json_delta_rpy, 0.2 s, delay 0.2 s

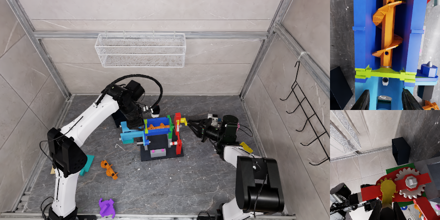R 384 -192 188, 58 80 -17, -25 -2 -97, 16. L 375 42 186, 11 -25 -96, -98 -20 -6, 43. Camera -115 -77 873, 65 1 -76, 1 -100 0

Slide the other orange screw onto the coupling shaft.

{"right": {"grip": 0.14}, "left": {"position": {"x": -12.3, "y": 9.0, "z": 10.3}, "rotation": {"roll": -1.2, "pitch": 1.1, "yaw": 8.4}, "grip": 0.47}}
